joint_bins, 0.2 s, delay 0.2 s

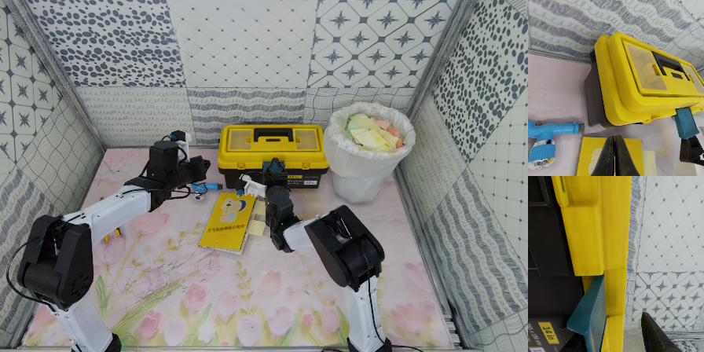R joints 31 118 58 63 32 -92, 504 -99 172, 100 -2 3, -3 0 100, 43. L joints -19 104 74 1 11 -28, 502 108 184, 75 -45 -48, -18 -84 50, 0. Camera -111 -64 884, 63 0 -78, 0 -100 0

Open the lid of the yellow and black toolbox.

128 129 128 129 128 128 0 128 128 128 128 127 128 0
